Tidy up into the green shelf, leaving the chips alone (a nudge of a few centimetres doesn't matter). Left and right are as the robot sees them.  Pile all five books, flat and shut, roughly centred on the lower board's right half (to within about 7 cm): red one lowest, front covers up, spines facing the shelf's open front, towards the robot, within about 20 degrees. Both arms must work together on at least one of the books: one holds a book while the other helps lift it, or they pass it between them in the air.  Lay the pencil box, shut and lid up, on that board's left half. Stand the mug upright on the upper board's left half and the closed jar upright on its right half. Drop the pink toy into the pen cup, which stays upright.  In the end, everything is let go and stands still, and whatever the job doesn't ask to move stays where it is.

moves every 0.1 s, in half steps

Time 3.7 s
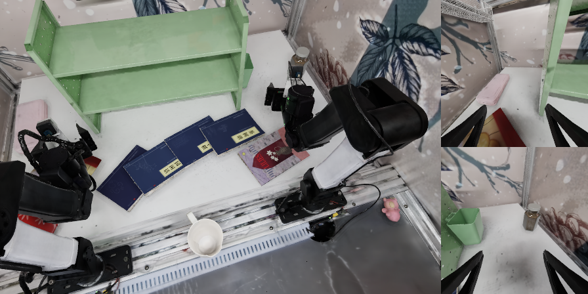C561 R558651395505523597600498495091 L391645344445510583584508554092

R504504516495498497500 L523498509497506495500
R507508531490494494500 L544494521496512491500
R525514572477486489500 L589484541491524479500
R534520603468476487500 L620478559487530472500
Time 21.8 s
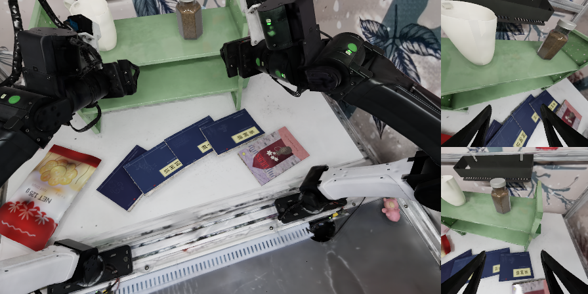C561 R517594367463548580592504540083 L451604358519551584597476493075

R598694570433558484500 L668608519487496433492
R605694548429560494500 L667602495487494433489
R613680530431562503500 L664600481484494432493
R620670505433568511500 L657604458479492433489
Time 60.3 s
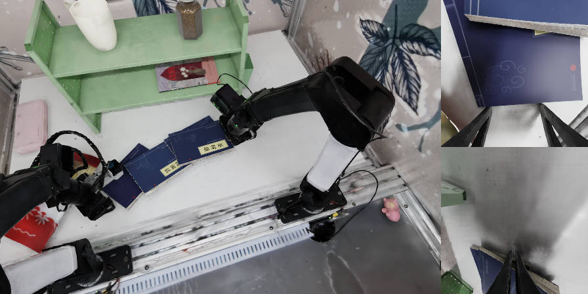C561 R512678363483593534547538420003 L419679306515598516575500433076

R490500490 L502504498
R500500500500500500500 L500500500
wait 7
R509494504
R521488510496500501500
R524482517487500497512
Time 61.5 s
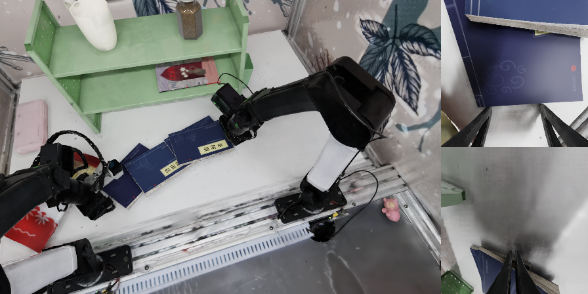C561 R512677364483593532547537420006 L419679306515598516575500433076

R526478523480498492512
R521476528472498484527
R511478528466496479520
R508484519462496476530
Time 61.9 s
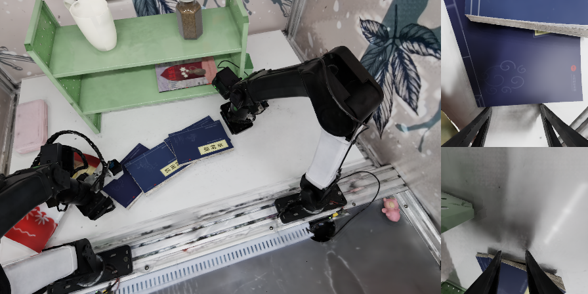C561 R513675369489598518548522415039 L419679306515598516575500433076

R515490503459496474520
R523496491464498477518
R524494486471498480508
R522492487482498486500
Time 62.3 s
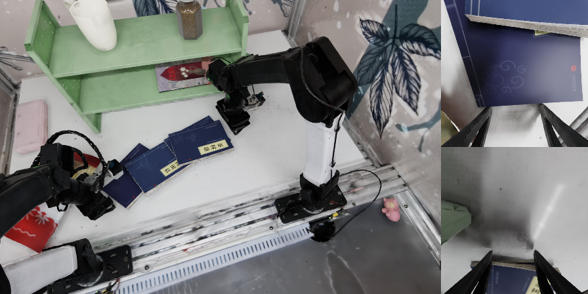C561 R514676369498600501550502414061 L419679306515598516575500433076

R515488495492498492500
R512488499
R508488506
R506488509
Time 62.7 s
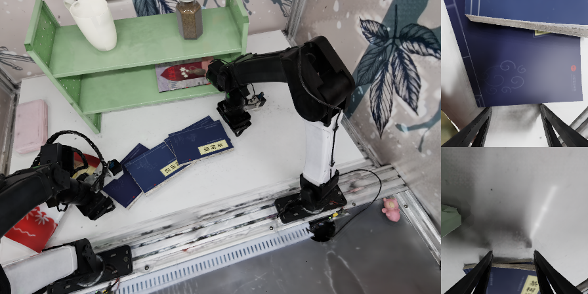C561 R515675368501600498551497414061 L419679306515598516575500433076

R504488509
R504492509
R502494508
R501494506
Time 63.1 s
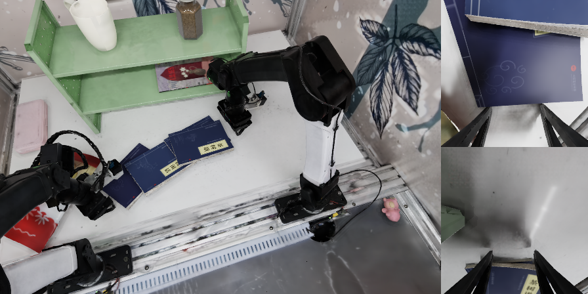C561 R515675368501600498551497414061 L419679306515598516575500433076

R501494504
R501496504
R501496504
R500496502
R498496502
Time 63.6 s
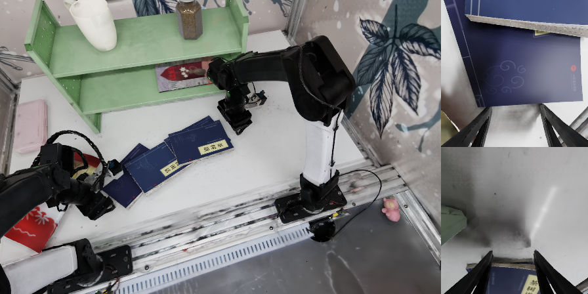C561 R515675369502600498551498414061 L419679306515598516575500433076

R498496502
R498496500
R498496500
hold
hold
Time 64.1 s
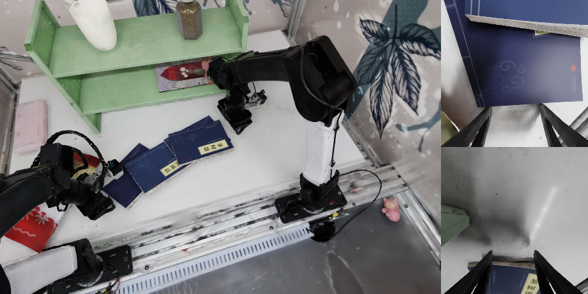C561 R515674369501600499551498414061 L419679306515598516575500433076

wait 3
R500510498
R499522494
R496532491
R497540486
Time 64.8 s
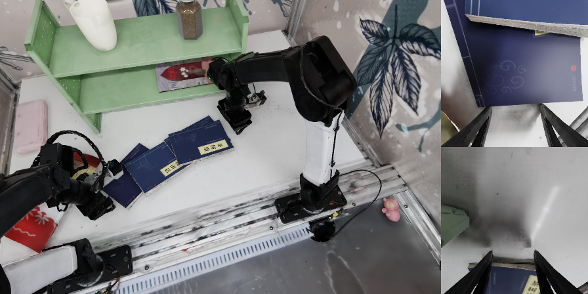C561 R515675369500600500551500414061 L419679306515598516575500433076

R488538482
R477534481
R472534478
R472536476495502497500
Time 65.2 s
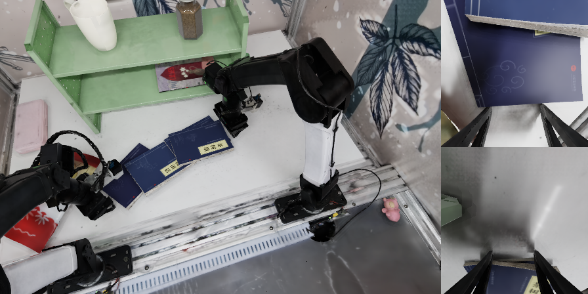C561 R512677367499600501552501414061 L419679306515598516575500433076

R472538476495502495500
R470538476493502495500
R460536476493500495500
R453532474491498498500
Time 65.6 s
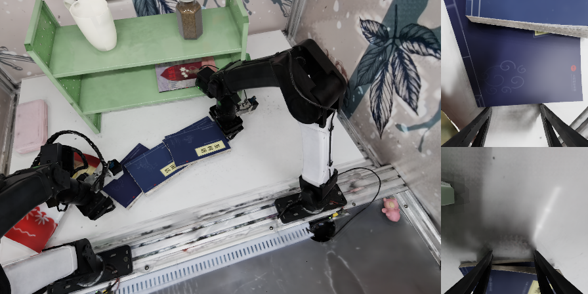C561 R508678366503600503552501414061 L419679306515598516575500433076

R448534469489498498500
R447534465488498501500
R448528463488498501500
R449530458488498501500
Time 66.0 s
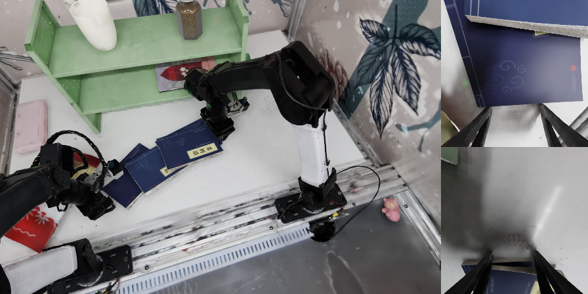C561 R501678364503600503554501416061 L419679306515598516575500433076

R447530457488498501500
R449534456488496501500
R449534458486498501500
R452536460486498501500
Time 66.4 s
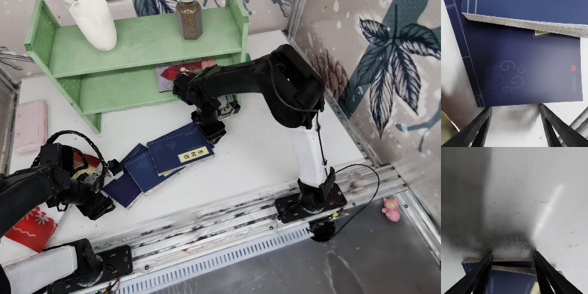C561 R494678361503600503556501417061 L419679306515598516575500433076

R451536458486498501500
R449536456486496503500
R447536455484496504500
R447538455483496506500
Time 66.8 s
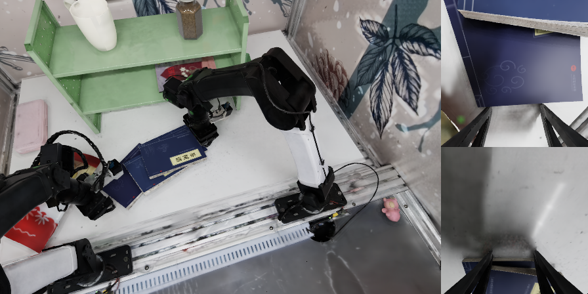C561 R488678358501600503557502418061 L419679306515598516575500433076

R447540455481496508500
R446540453479496509500
R442538452480494511500
R437538449478494511500
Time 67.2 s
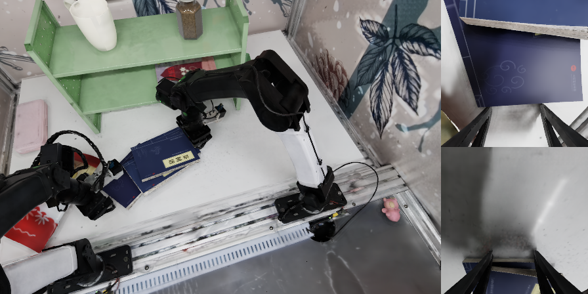C561 R482678356499600501558501419061 L419679306515598516575500433076

R436538445478492511500
R438540444479492509500
R440540444481490506500
R442542443482490504500
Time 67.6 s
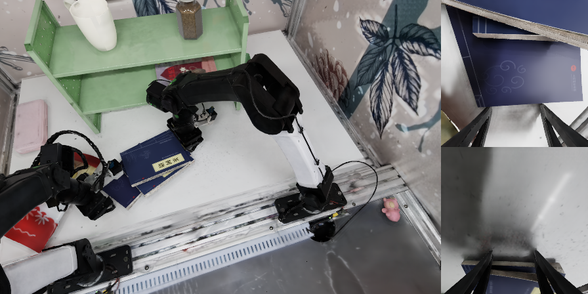C561 R475678353495600498561502421061 L419679306515598516575500433076

R446538443484488504500
R450536444484488502500
R450540442484488500500
R449540440485488499500
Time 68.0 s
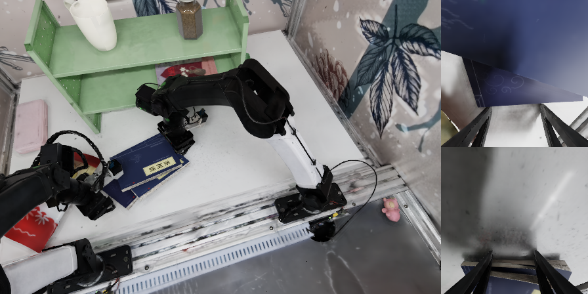C561 R468678350494600497565502424061 L419679306515598516575500433076

R449542438485486499500
R451542437485486497500
R456544442485488497500
R464544449487490497500
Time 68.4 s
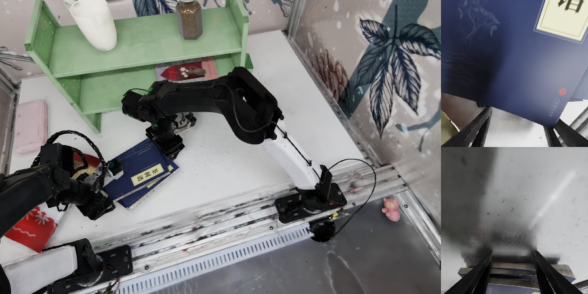C561 R460678345492600496569503428061 L419679306515598516575500433076

R480546455487492495500
R482550457488492494500
R482550457488492494500
R480550455489492496500
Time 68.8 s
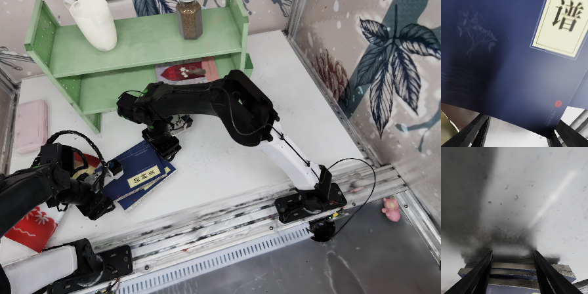C561 R458678344493600496570502429061 L419679306515598516574500433076

R480550455489492496500
R479550453487492499500
R474550450487492499500
R470550447488490501500
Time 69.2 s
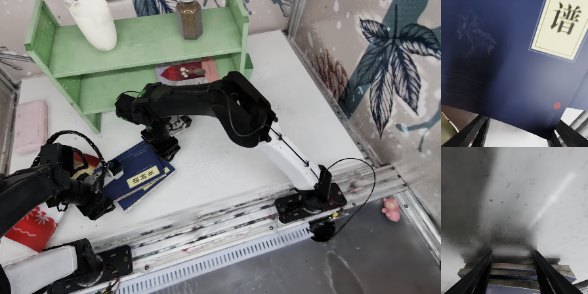C561 R458678344494600497571502429061 L419679306515598516574500433076

R468550448488490501500
R471550445486490501500
R473550445486490501500
R473548445484492504500
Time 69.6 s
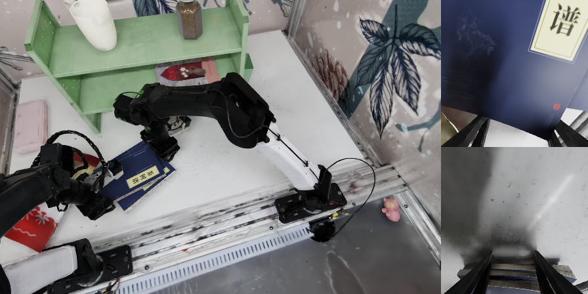C561 R458678344496600498571502430061 L419679306515598516574500433076

R473548447484492504500
R500500500500500500500
hold
R495502497
R495502495
R495502495
R495502495
R495502495
R495502495
R495502495
R495502495
R495502497
R495502497
R495502497
R495502497
R495502497
R495502497
R496502499
R496502499
R496502499
R498502498
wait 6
R514492499 L497486495
R526480498 L493474489
R551452490 L486448483498502502500
R574422483 L479422480500504502500
R587396476502496498500 L477422497492520512500
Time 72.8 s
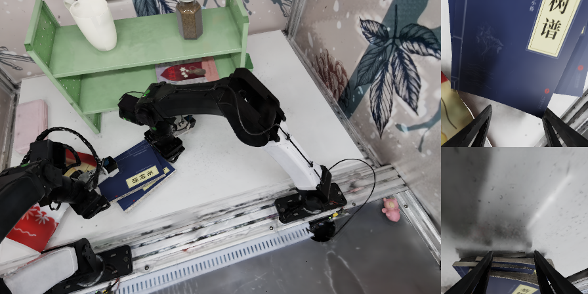C561 R463672341493600497571502430061 L417671306514597518574502432076

R588384474506494499500 L480436513481538523500
R579404470511474495500 L485458534469558536495
R573432467518458490500 L482470547464568547495
R549464472531430485500 L474478557466572551494
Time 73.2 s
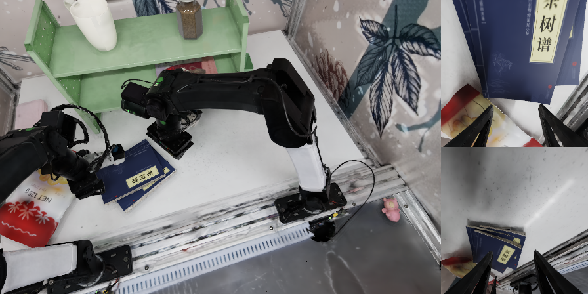C561 R469656334487599501580511441061 L418665316503600506550503414071

R534486478544410484500 L467478563472574549500
R518494481554394484500 L462486566480574539500
R508494488560386486500 L462490568486576530500
R497488495565382487500 L465494572490576521500
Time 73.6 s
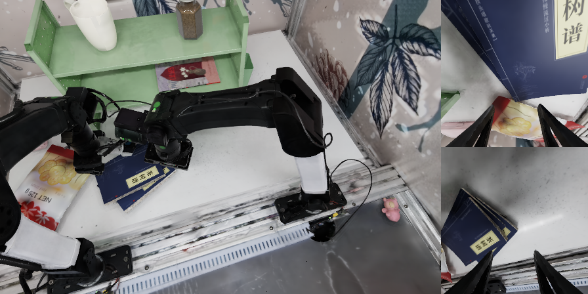C561 R469657324487598514599514493061 L415664330488599500515502401069

R491484498569382486500 L471498578493578516500
R491482496573382486500 L478504575496574511500
R490480494576384483500 L480512566498568509500
R490480492580386482500 L485524542498554509500
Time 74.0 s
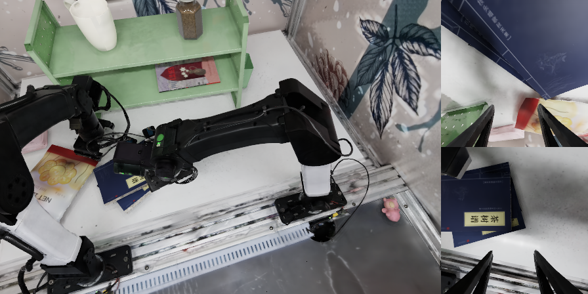C561 R468657317478593531583501555061 L414667342486599504481501402069

R490476490582388481500 L490532527497544507500
R491476488587392478500 L491534514497532507500
R493474485589396478500 L491538506497524507500
R494474483595400476500 L491538496495516505500
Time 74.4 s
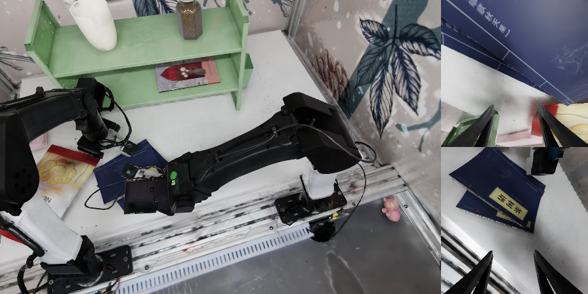C561 R467658308464582545537468588061 L413672346486599508466502406069

R498474482597404476500 L490536494495510505500
R502472483599412475500 L488532492495504505500
R506470482598418478500 L488532491495502505500
R508472488592432481500 L489522488495502505500
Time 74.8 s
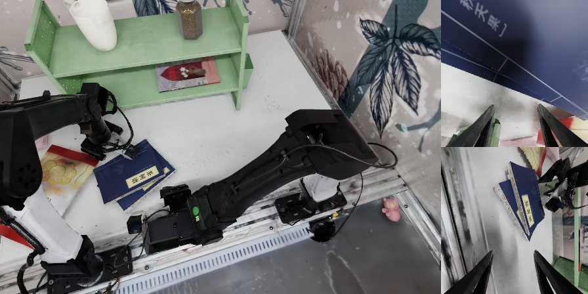C561 R469660299448567553485432572061 L414677347486599509463503407069

R510474491586444482500 L488514484495500505500
R506486499572460490500 L488508484493500504500
R505498505560472493500 L488506482493500504500
R502520516543486498500 L488504482491500504500
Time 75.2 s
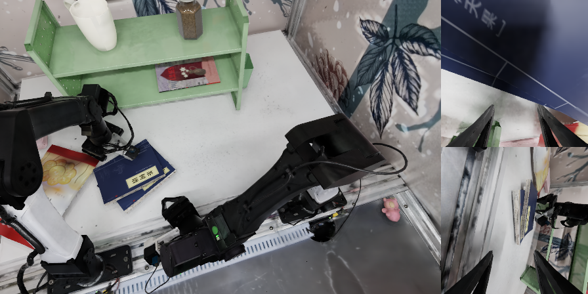C561 R471661294438555556464416542061 L414677347486599510462503407069

R499540521531496499500 L488504482493500504500
R499554525521502501500 L490504482493500504500
R501554522515504501500 L492504483493500504500
R501538522511506504500 L495502485493498504500
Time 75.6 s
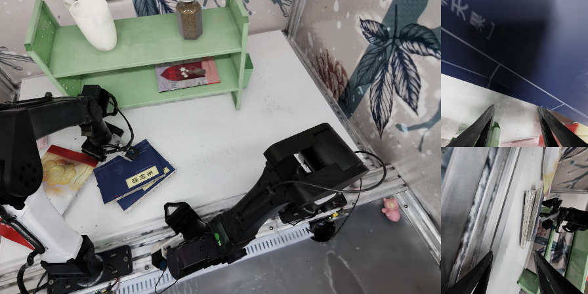C561 R471670294436552557460414534061 L413678346485599508461502408069

R499528521510508506500 L495502489495498503500
R501514522507508505500 L496502493
R503508524509508502500
R507504523508508500500
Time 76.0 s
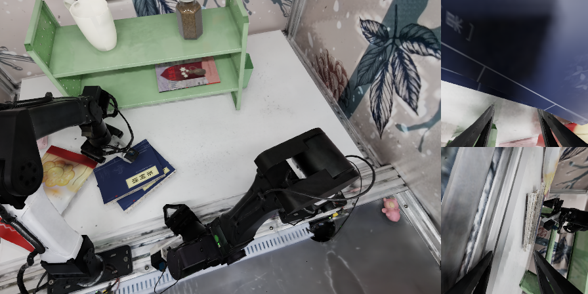C561 R470672294435550557463413534061 L413678345484599506462499408069

R510506524508508500500
R510506524510508498500
R510506526510508498500
R509506523508508498500
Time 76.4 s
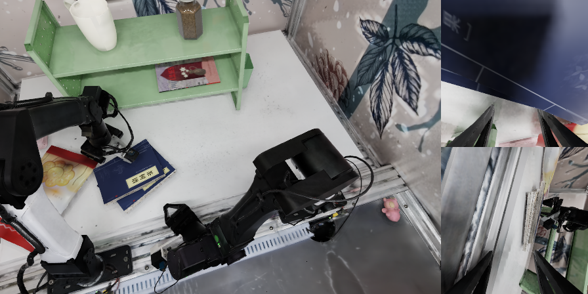C561 R470672295435549559464413533061 L413678345484599506462499408069

R508504519506506499500
R507504513
R504504509
R501504506
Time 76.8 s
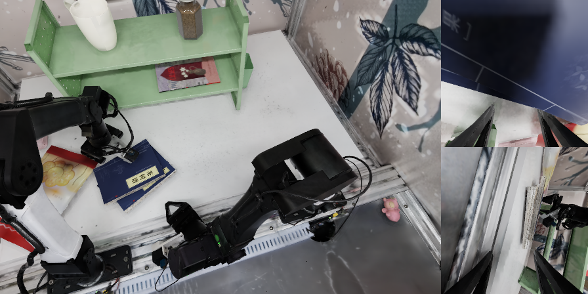C561 R471672296437547561465412532061 L413678345484598506462499408069

hold
hold
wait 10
L510496491500504500500
L519494483500506500500
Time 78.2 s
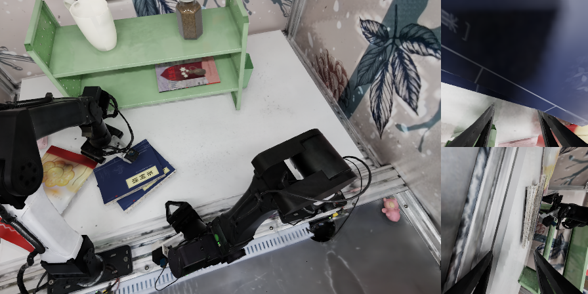C561 R471672297437547561465412531061 L413678344484598506462499408069

L531492473500510498500
L541490464499512496500
L551490455495514489500
L555492455494512483500
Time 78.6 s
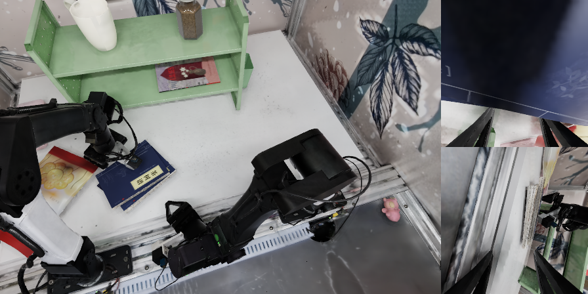C561 R471672297437547561465412531061 L417678340483598506457499410068

L558492456491510477500
L561494451487510472500
L564494448485510469500
L567494444484508467500
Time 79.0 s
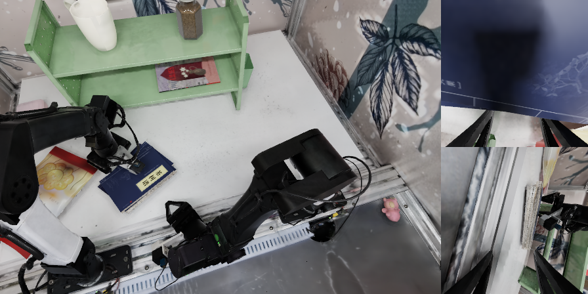C561 R471672297437547561465412531061 L421678336490599504454499411068

L574494438481510463500
L579494433479510464500
L581494432479512464500
L580492435480512466500
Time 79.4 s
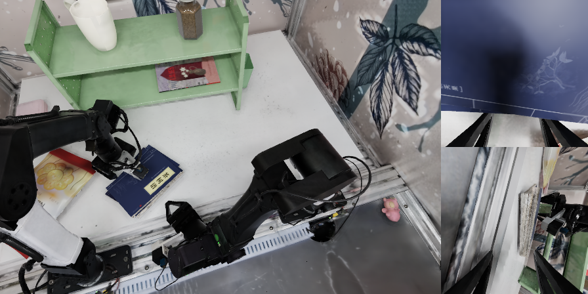C561 R471672297437547561465412531061 L428679330501600500451500413068

L579492431480514468500
L578492429481516471500
L578492427482518473500
L576494427480520476500
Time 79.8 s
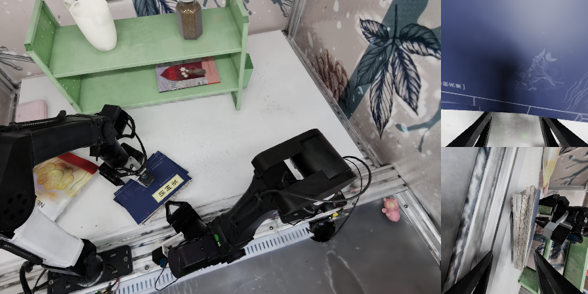C561 R471672297437547561465412531061 L436679325508600496446501416068

L568494431483516479500
L563494434483514481500
L557494436484510483500
L552494441484508485500
